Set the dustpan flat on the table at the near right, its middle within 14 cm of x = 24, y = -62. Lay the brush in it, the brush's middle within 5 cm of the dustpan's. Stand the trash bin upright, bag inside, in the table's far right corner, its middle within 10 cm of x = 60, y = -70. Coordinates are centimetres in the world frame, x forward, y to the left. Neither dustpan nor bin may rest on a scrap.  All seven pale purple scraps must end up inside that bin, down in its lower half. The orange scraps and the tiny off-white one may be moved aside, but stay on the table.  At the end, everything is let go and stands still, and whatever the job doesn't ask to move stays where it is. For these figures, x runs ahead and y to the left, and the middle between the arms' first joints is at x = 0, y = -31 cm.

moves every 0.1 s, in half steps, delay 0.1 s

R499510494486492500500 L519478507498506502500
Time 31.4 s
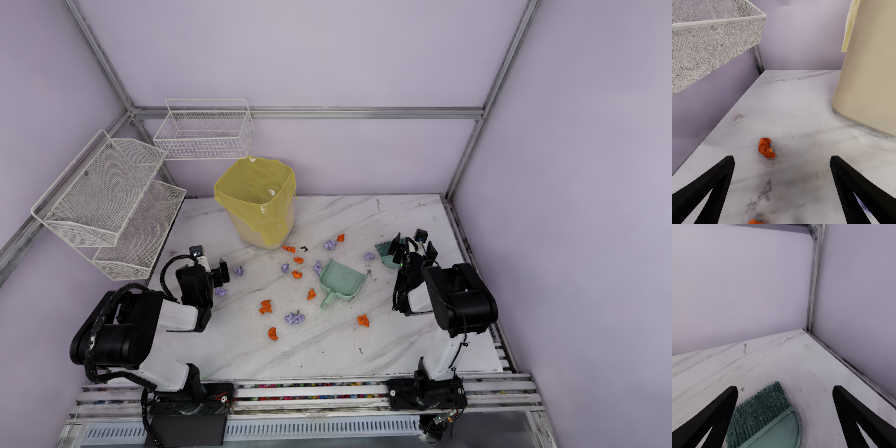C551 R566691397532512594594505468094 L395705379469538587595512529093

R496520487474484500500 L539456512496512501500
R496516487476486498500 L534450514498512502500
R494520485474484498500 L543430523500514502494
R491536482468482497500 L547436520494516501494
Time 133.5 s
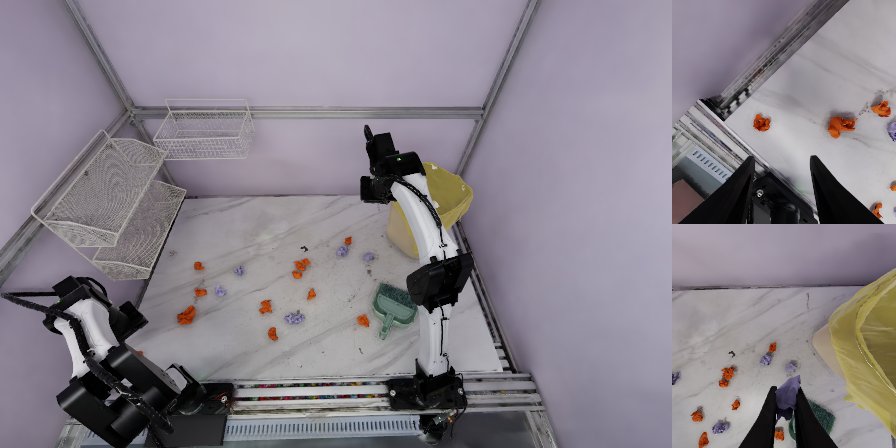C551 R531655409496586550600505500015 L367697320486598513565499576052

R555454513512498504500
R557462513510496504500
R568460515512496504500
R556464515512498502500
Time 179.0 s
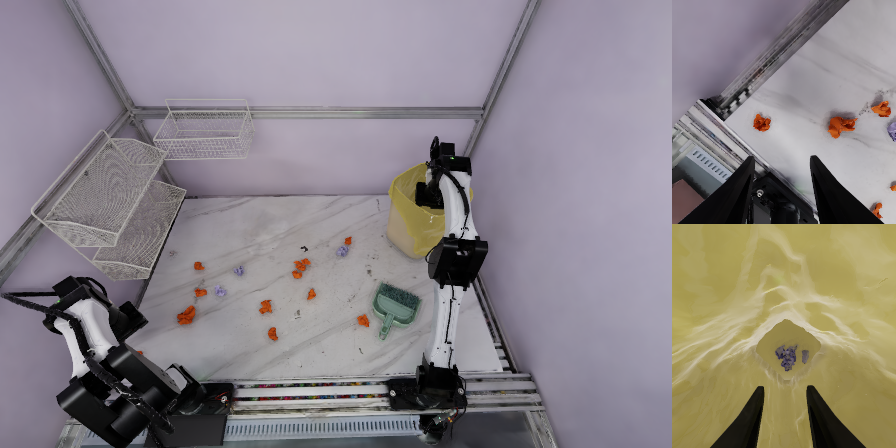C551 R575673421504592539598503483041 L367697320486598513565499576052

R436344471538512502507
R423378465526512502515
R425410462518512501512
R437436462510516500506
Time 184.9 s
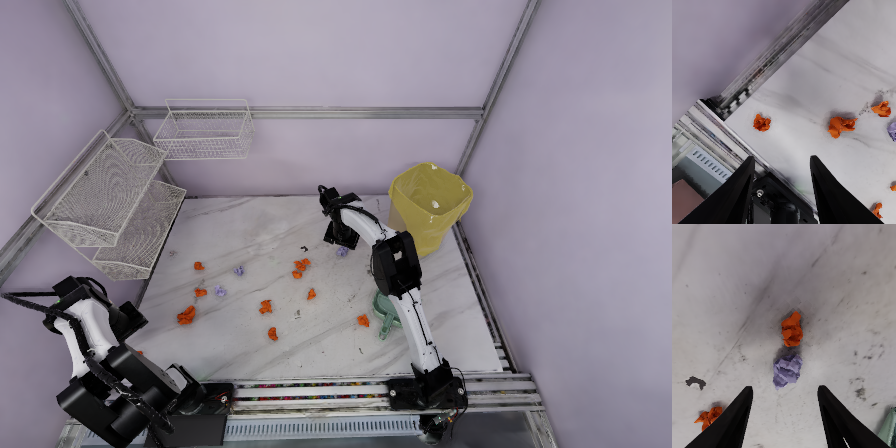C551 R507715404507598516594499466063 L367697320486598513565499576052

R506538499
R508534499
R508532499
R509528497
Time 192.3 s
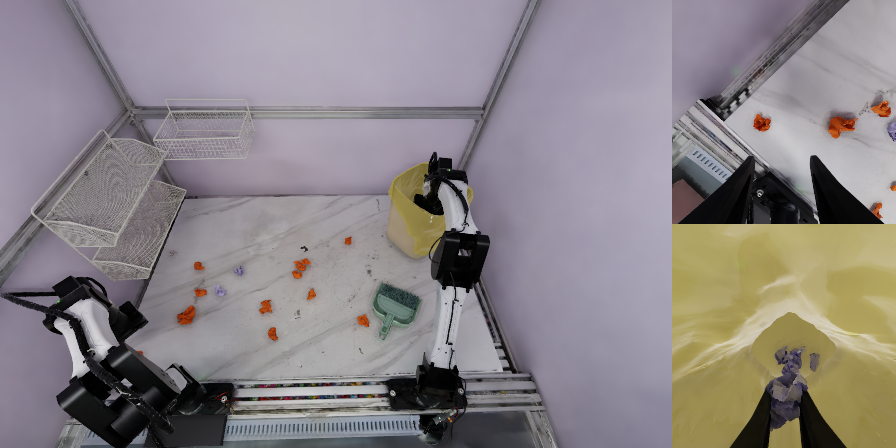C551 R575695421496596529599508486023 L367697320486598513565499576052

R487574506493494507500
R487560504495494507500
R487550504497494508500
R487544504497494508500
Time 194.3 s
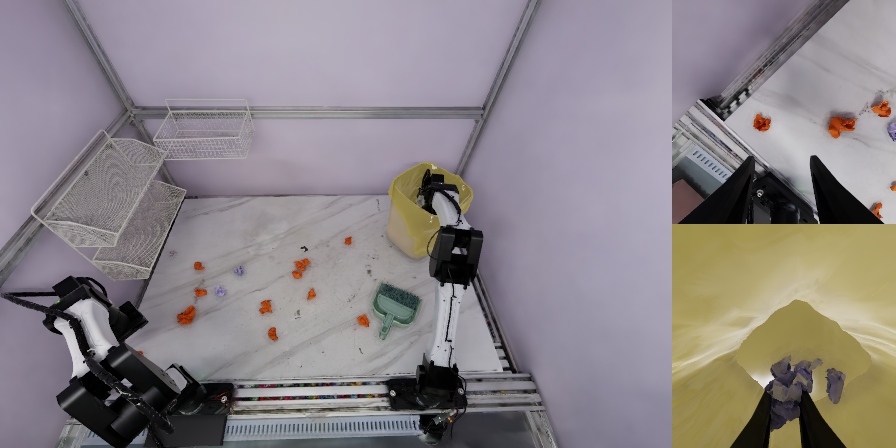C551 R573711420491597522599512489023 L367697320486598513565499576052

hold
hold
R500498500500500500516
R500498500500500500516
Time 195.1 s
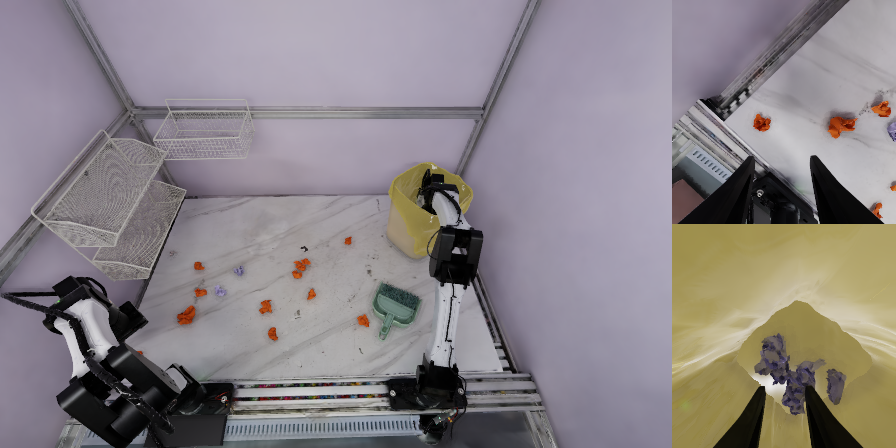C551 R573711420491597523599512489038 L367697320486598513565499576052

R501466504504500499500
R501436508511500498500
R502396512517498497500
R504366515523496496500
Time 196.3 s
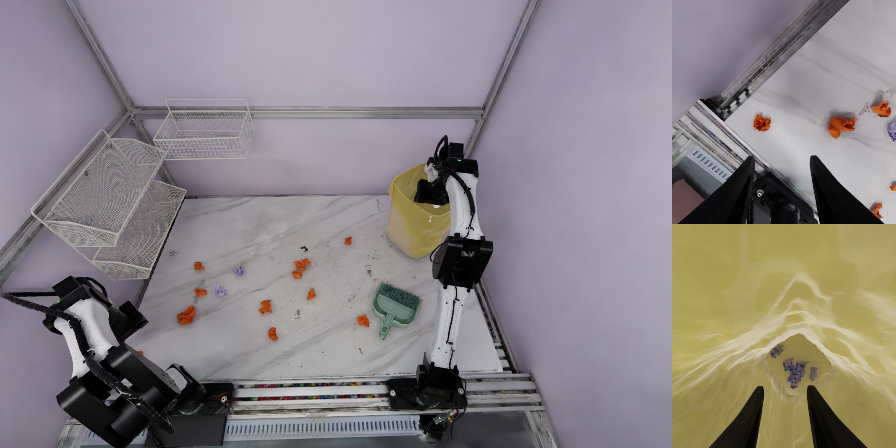C551 R573674425488588546599514500045 L367697320486598513565499576052

R420348467532476503510
R431374473528480502510
R412374470528476502506
R412402468522478502500
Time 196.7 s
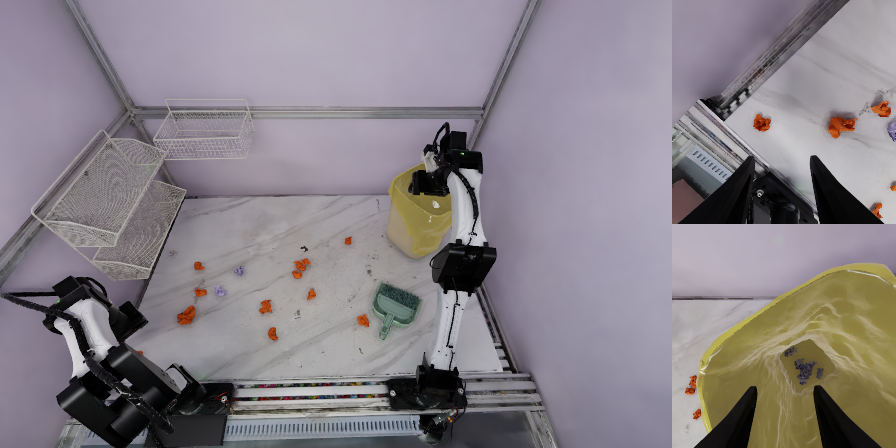C551 R563659422481583553598515512055 L367697320486598513565499576052

R408420465520480501500
R405428462518480501500
R429436474518484501500
R434442483520486501500
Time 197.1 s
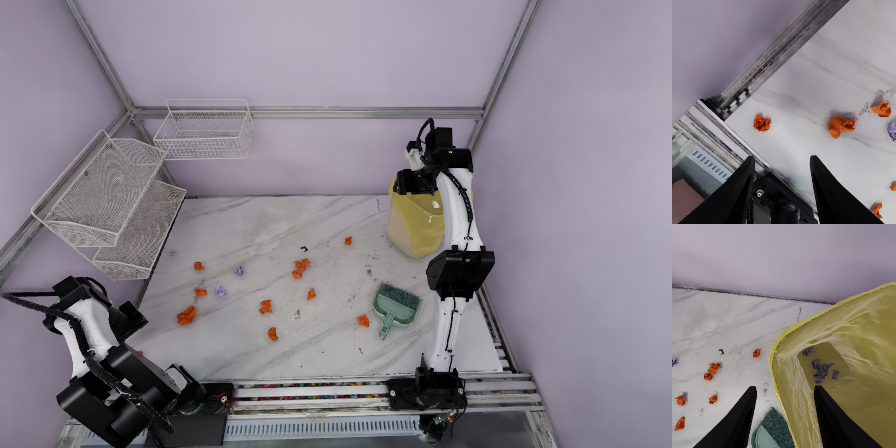C551 R548654417475581552596514523056 L367697320486598513565499576052

R430456483518486501500
R419462477516484501500
R430454483518488501500
R432456485520488501500
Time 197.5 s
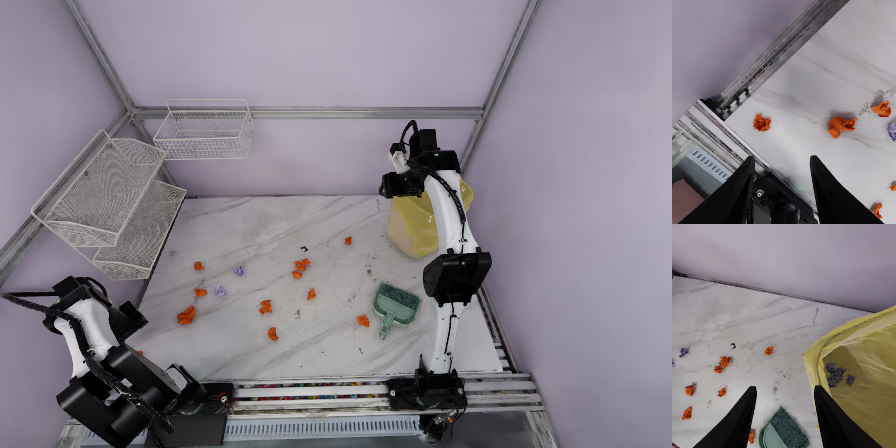C551 R536655413470581550593515533056 L367697320486598513565499576052

R436464484520490501500
R428470480518490501500
R439466486518492501500
R437466488520492503500
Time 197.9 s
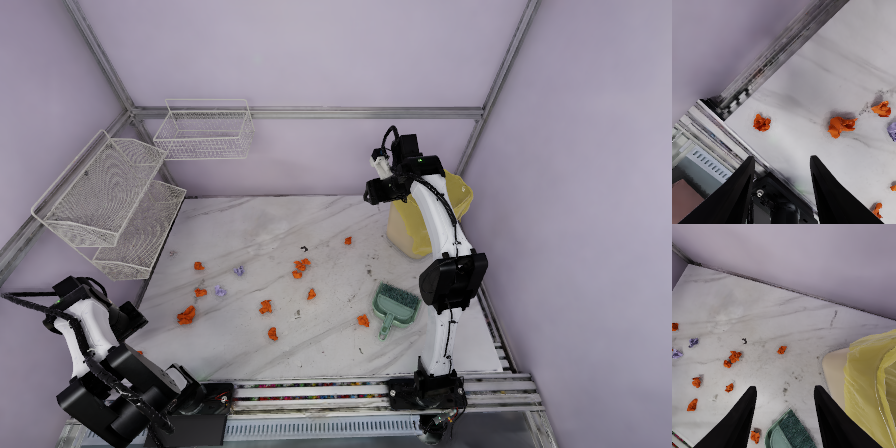C551 R524657409466581547590514541056 L367697320486598513565499576052

R439472488520494503500
R432478483518494503500
R441470489520494503500
R439472488520494503500
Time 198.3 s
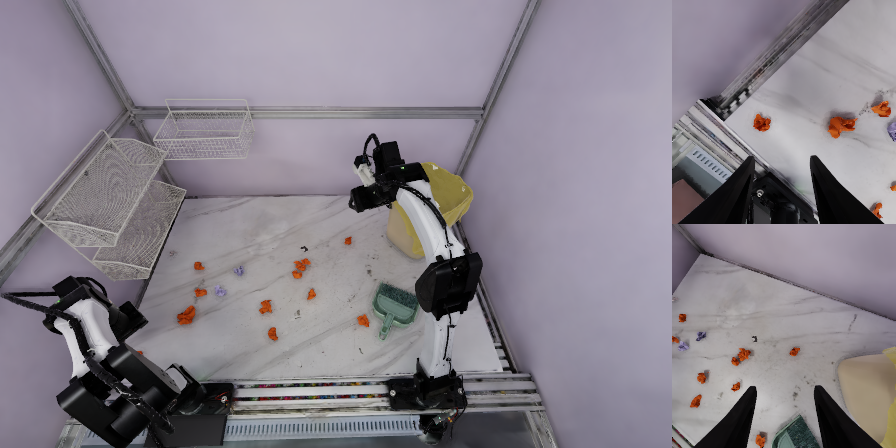C551 R513661405462581545587514548056 L367697320486598513565499576052

R441474489519496505500
R433480485519494505500
R441472489519496505500
R441474489519494505500
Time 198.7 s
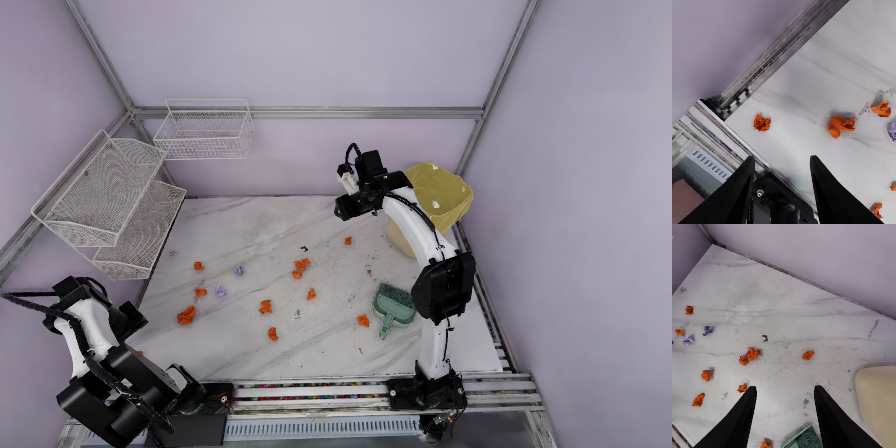C551 R503666401460581542583513555056 L367697320486598513565500576052

R441474490521496507500
R432484485519494507500
R441476489517496507500
R439474490519496509500
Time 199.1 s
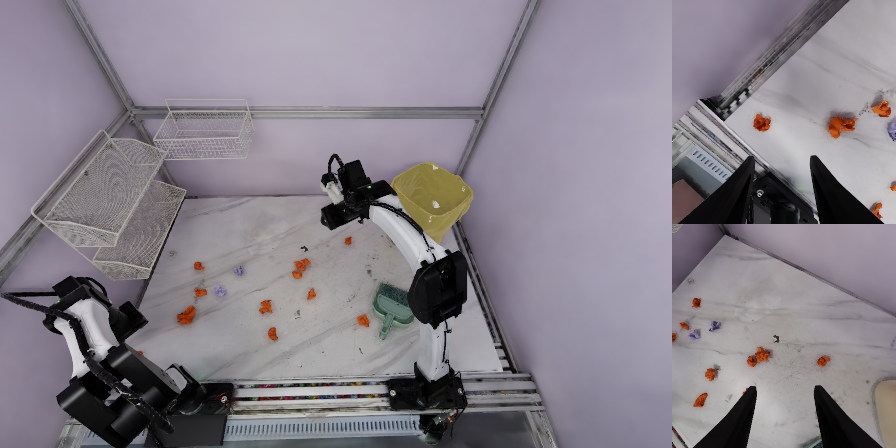C551 R492670397457581540579512560056 L367697320486598513565500576052

R438480494519496509500
R431494487517494507500
R441488490517496507500
R438492492517496509500
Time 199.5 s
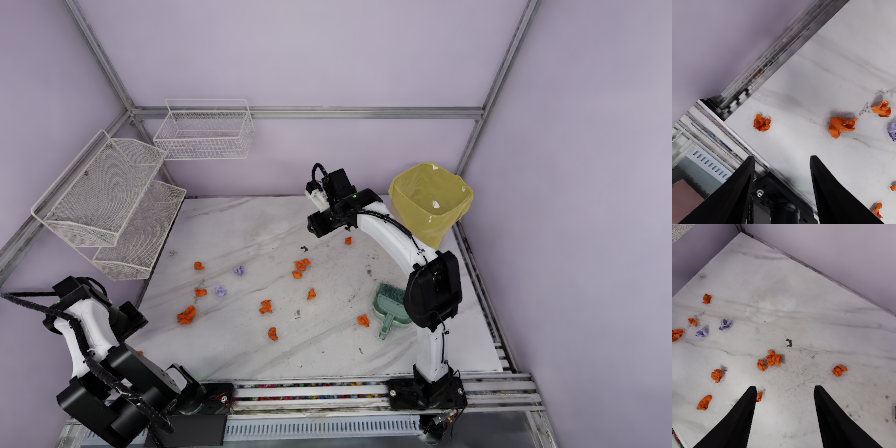C551 R482673393454579540574510566056 L367697320486598513565500576052

R436500494515496508500
R426508492515494508500
R436504496513496508500
R434516495511496506500
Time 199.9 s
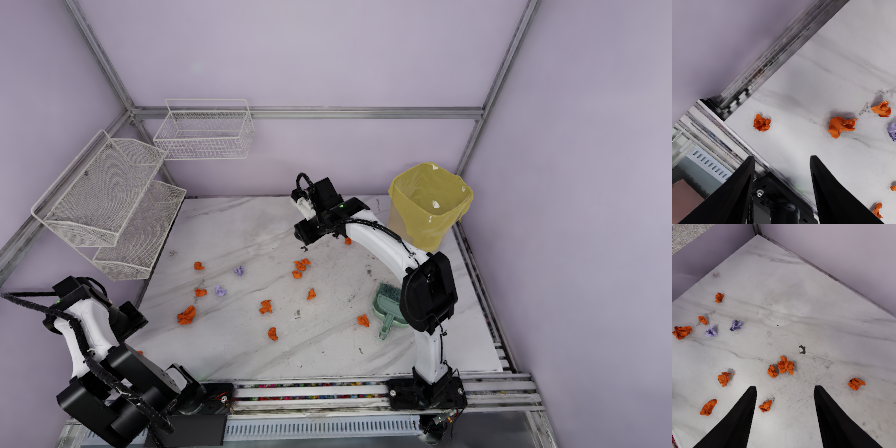C551 R472675388449577539569509571056 L367697320486598513565500576052

R434524495509496506500
R425528490509494506500
R436522492509496506500
R435520492509496506500
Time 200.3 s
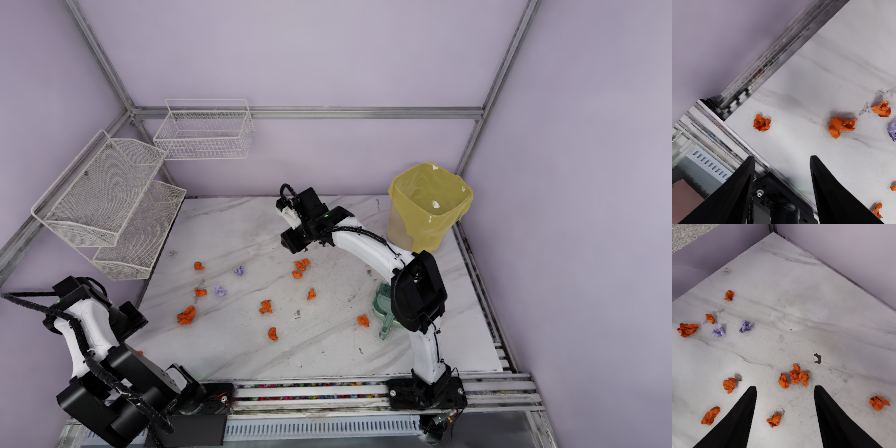C551 R462681384447577536564508576056 L367697320486598513565500576052

R434520493511496508500
R423524490511494508500
R435518492511496508500
R433518491511496508500
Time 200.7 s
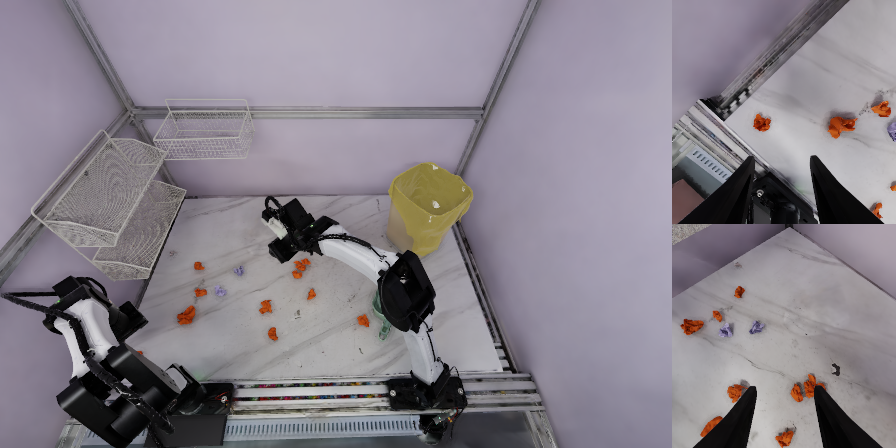C551 R453687380445576534559507580056 L367697320486598513565500576052

R430512493513496510500
R420518491513494510500
R430510493511496510500
R426504494512496512500
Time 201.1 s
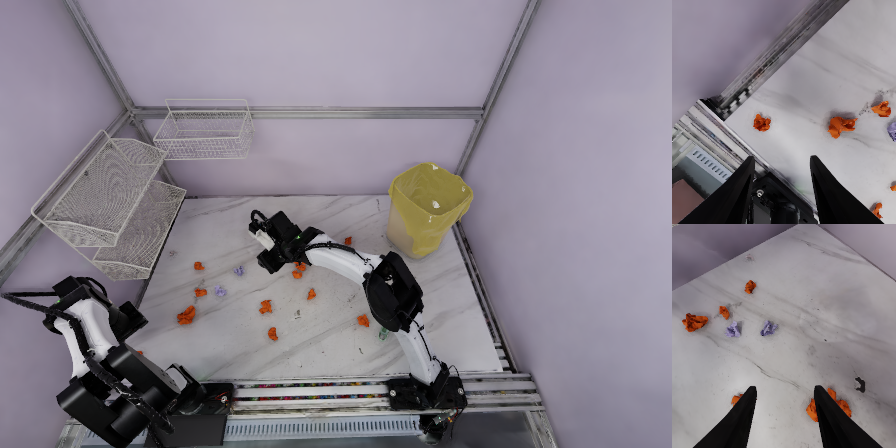C551 R444695375444577531554506584056 L367697320486598513565500576052

R422496496514496514500
R412496494516494517500
R424494496514494514500
R424500492512494514500
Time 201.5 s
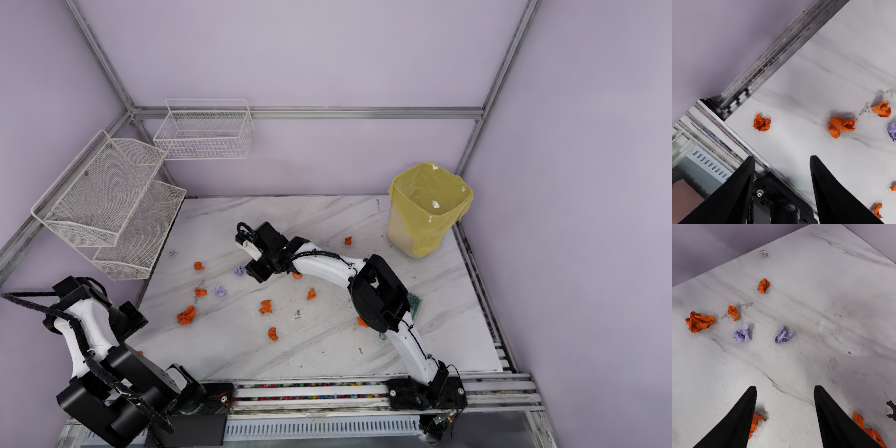C551 R434700371440575529549506587056 L367697320486598513565500576052

R422500492514494514500
R413504488516492515500
R427498490514494514500
R427500488514492514500
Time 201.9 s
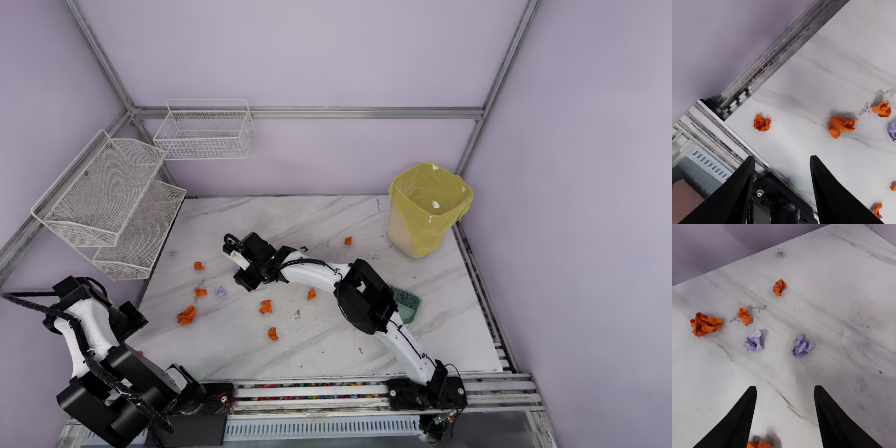C551 R424706367438574526544505590056 L367697320486598513565500576052

R430496493514494514500
R428492496516494517500
R434492493514494514500
R448488496512496512500
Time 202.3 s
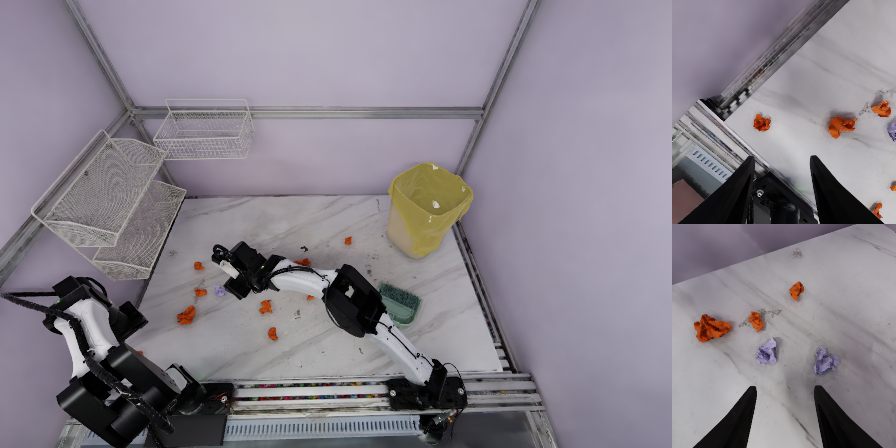C551 R417711363435572524539504592056 L367697320486598513565500576052

R453484501512498512500
R459480506512498514500
R461480506512498514500
R463482504510498512500
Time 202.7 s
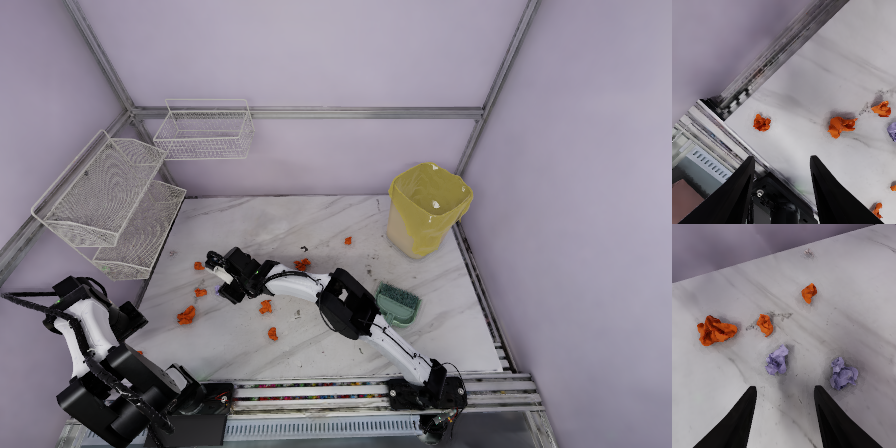C551 R413713362434571524537503593056 L367697320486598513565500576052

R461480502510498512500
R462478500510498512500
R464480498510498512500
R467480501510500512500
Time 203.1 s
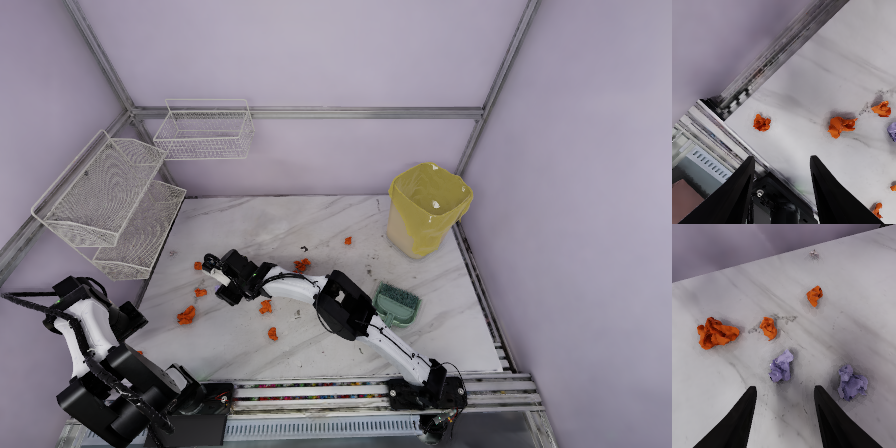C551 R411714360433571523535503594056 L367697320486598513565500576052

R471478505508502511500
R474474510508502511500
R476472512508502511500
R478472511508502511500
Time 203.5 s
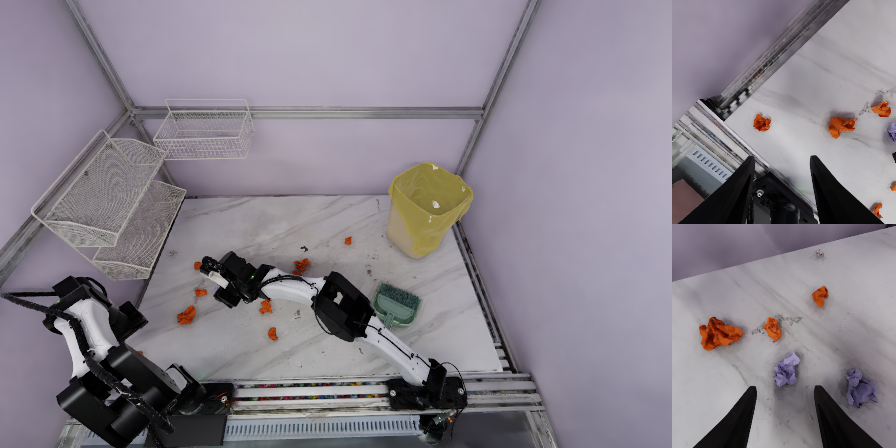C551 R410714360433570523534502594056 L367697320486598513565500576052

R480474511508502511500
R482478509507502509500
R487482506505502507500
R491488503
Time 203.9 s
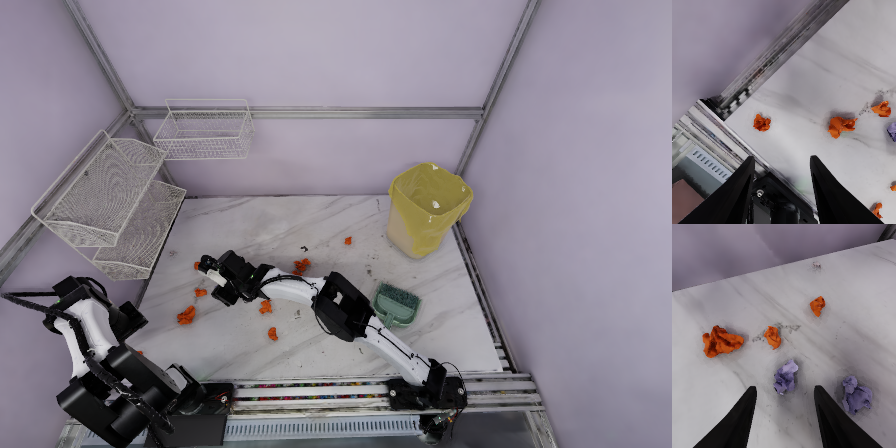C551 R407711361430567525534501594056 L367697320486598513565500576052

hold
hold
hold
hold
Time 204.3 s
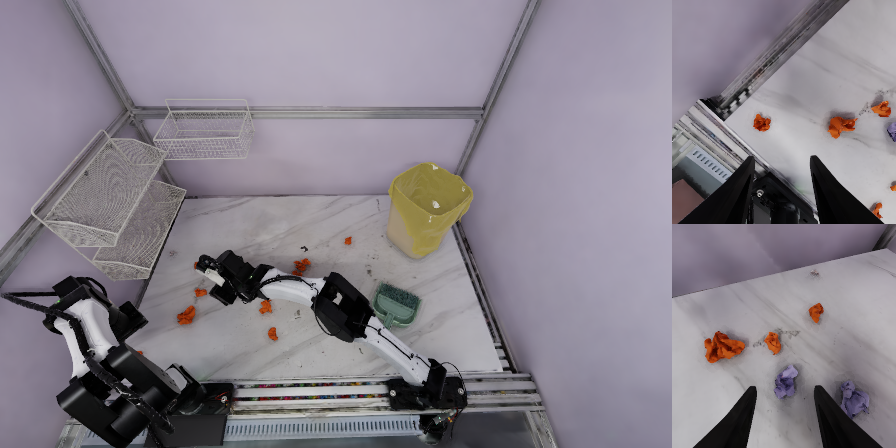C551 R407711361429566525534501594056 L367697320486598513565500576052

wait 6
R496520501
R489534504
R487538504
R487536504
R487526504
R483510505
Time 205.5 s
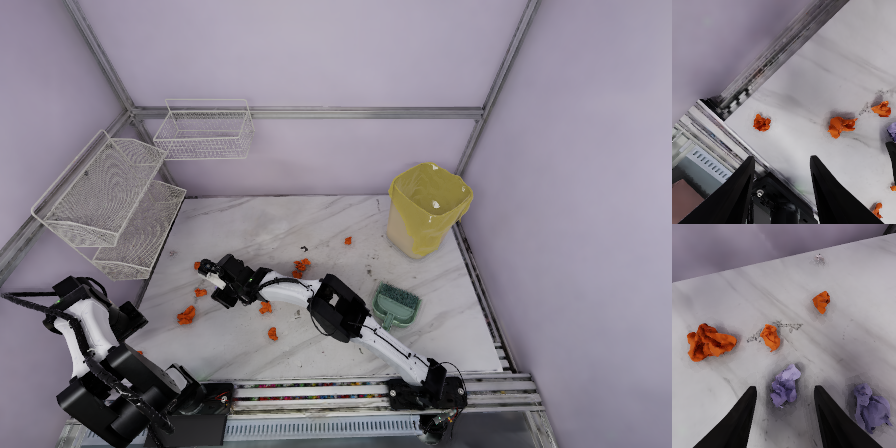C551 R406719361431568525534501594056 L367697320486598513565500576052

R481504505
R483506503
R488506502
R488510502
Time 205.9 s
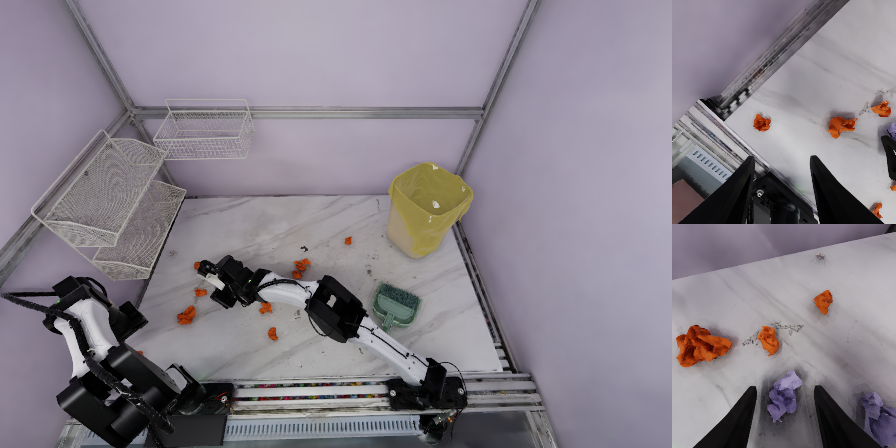C551 R404720362430567525535501594056 L367697320486598513565500576052

R488510502
R488506502
R492504499500500502495
R492498499502500502495
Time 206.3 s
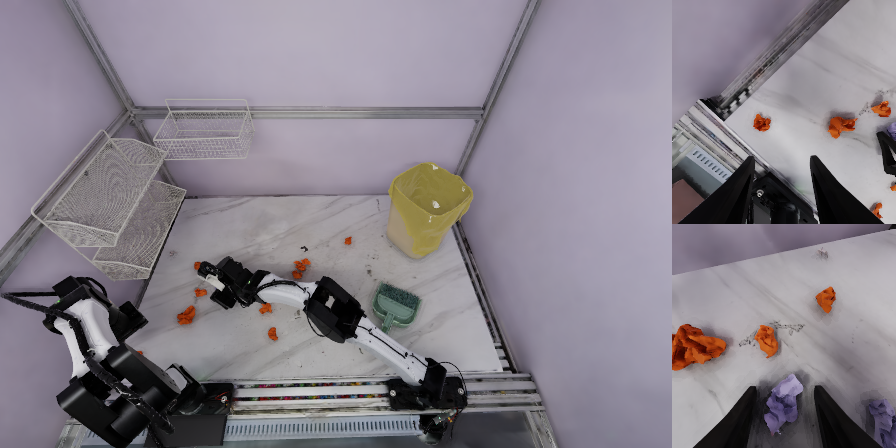C551 R404723362430567525535501594054 L367697320486598513565500576052

R492496499502500502494
R492494499502500502494
R494496499502500502494
R496496499500500502494
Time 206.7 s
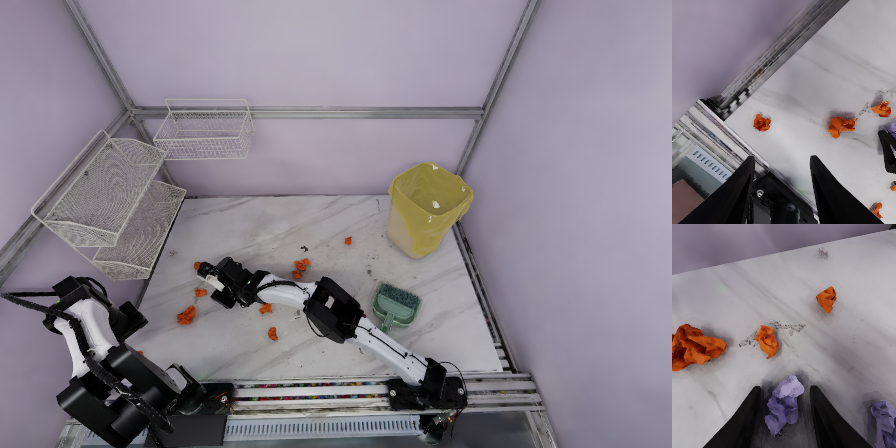C551 R403722362430567525534501594045 L367697320486598513565500576052

R498500500500500500494
R500500502500500500494
R500500500500500500494
R500502500500500500494
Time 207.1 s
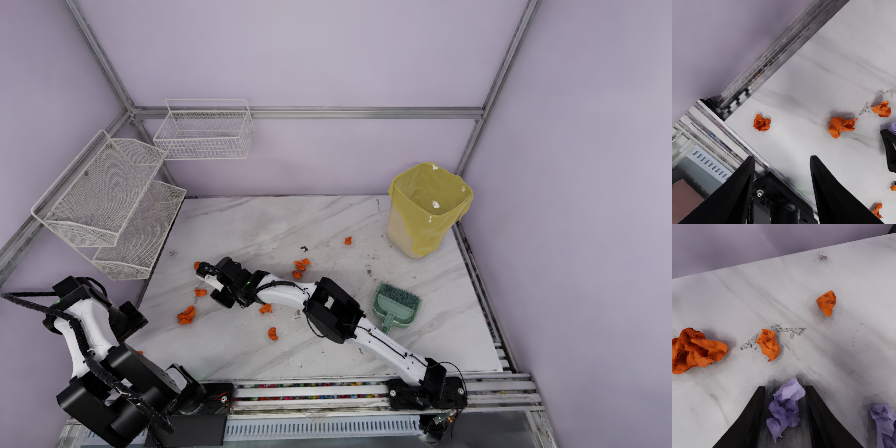C551 R403722362429566525534501594036 L367697320486598513565500576052

R502502500500500500494
R502502500500500500494
R502502500500500500494
R502502500500500500494
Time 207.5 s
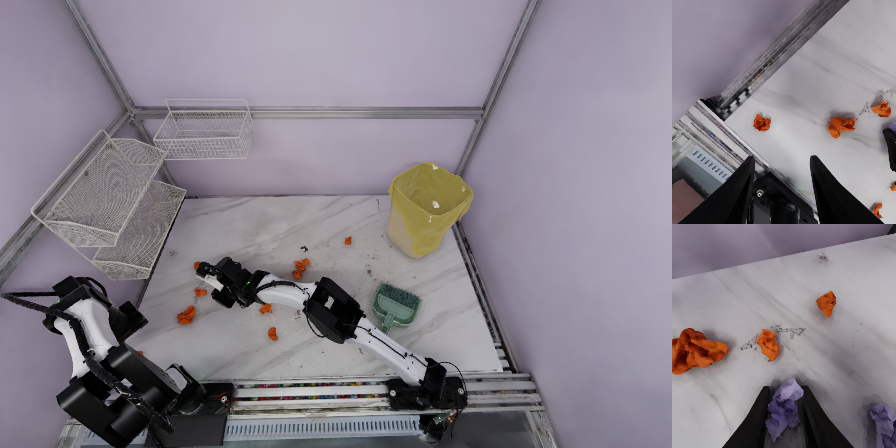C551 R402722362429566526534501594028 L367697320486598513565500576052

R502502500498500500494
R502504498498500498494
R502504498498500498494
R502504500500502498494
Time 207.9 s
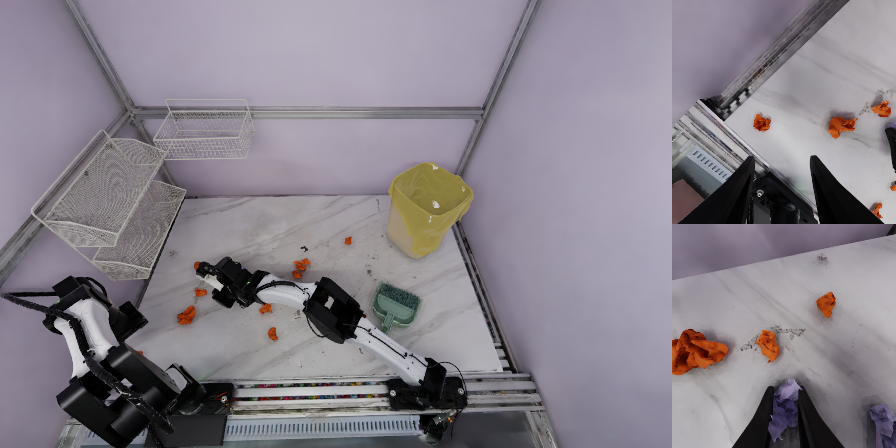C551 R402721362429566526534501594019 L367697320486598513565500576052

R502504500500500498494
R502504498498500498495
R502504498498500498495
R502504498498500498507
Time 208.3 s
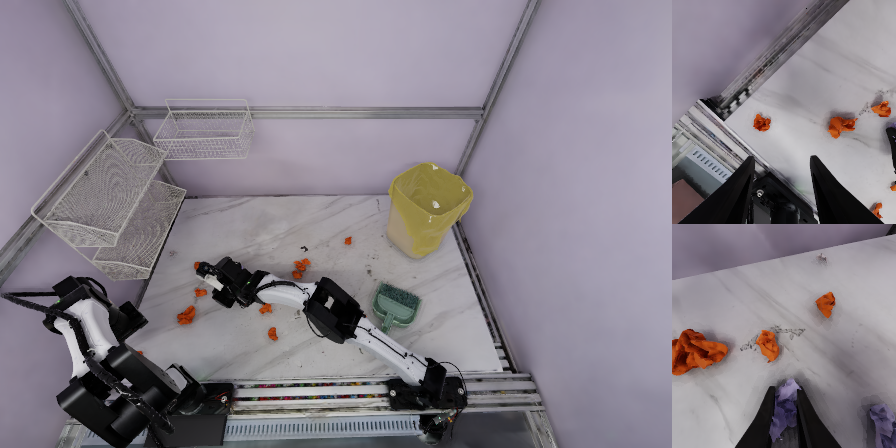C551 R402722362429566526535501594018 L367697320486598513565500576052

hold
hold
hold
hold
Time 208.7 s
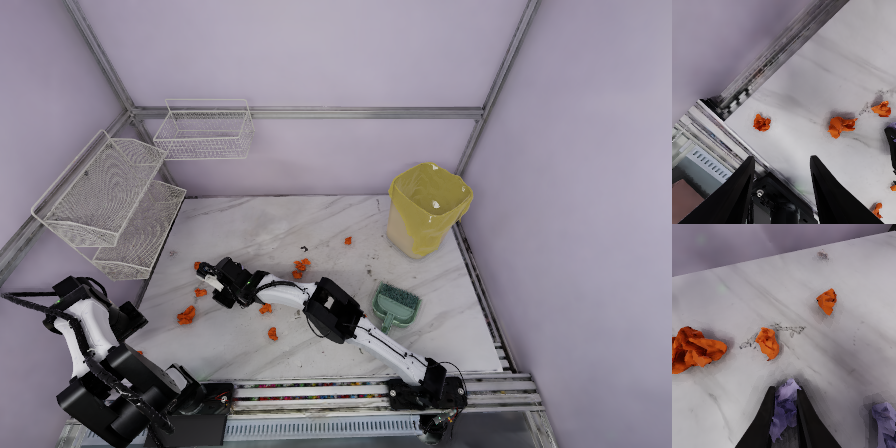C551 R403722362430567525535501594018 L367697320486598513565500576052

hold
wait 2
R513470508500504500500
R526444514498506500500
R550406526498512498500
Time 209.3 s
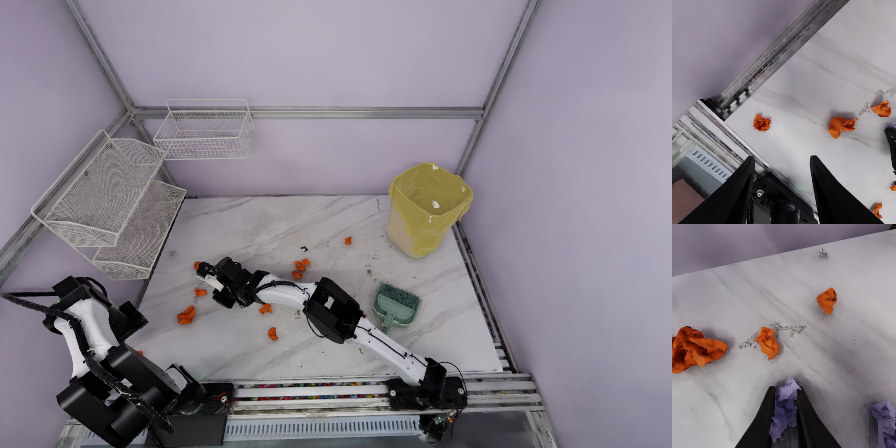C551 R403723362431567525535501594018 L367697320486598513565500576052

R570364533496514497500
R557368536500514502500
R564350545501516504500
R578360541500518502500
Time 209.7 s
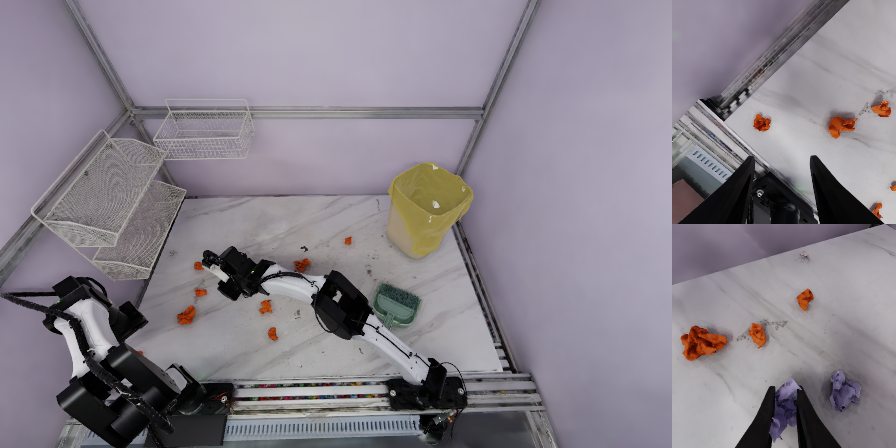C551 R411709368433569528541502591018 L367697320486598513565500576052

R603372541497520495500
R615368543497522495500
R588394534498516500500
R594400533498516500500
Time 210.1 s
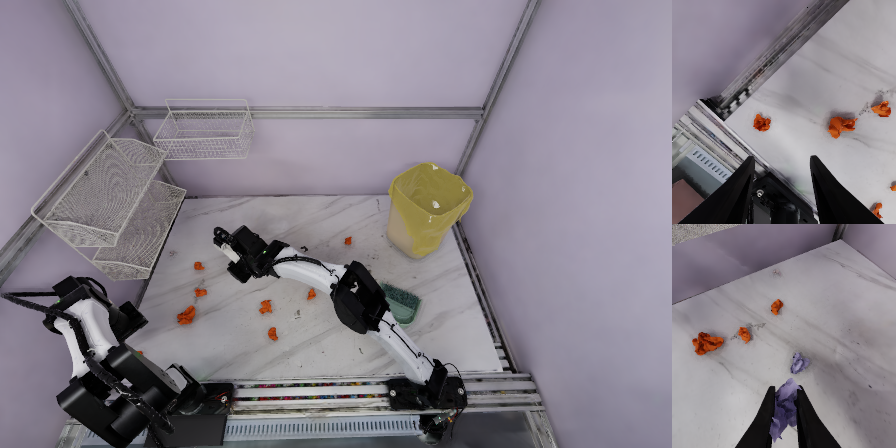C551 R425694375438571533550503586018 L367697320486598513565500576052

R602408531496518497500
R607418525495518495500
R603412525496516497500
R597414526498516500500
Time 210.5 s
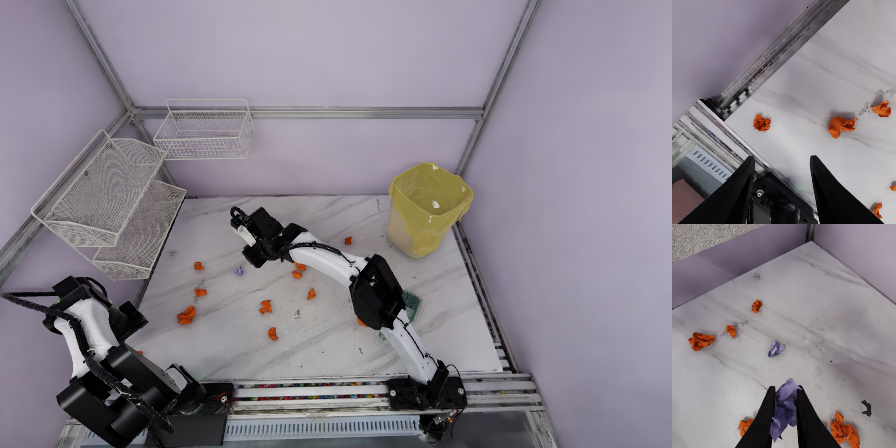C551 R438685381443574536558504582018 L367697320486598513565500576052

R577432514500512500500
R575440510498512498500
R581444513498512498500
R589438516498514498500
